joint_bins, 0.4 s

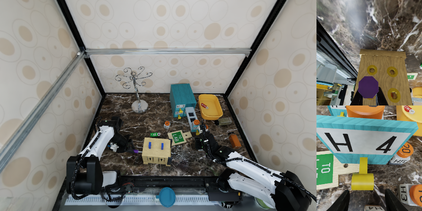R joints 36 55 22 -13 24 19, 254 -203 93, 75 5 -66, 11 -99 5, 50. L joints -2 74 50 -74 31 -85, 161 217 119, -13 -51 -85, 99 -9 -10, 17. Camera -137 68 883, 65 0 -76, 0 -100 1

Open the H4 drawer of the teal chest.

122 125 181 56 110 126 153 128 128 128 128 128 128 0
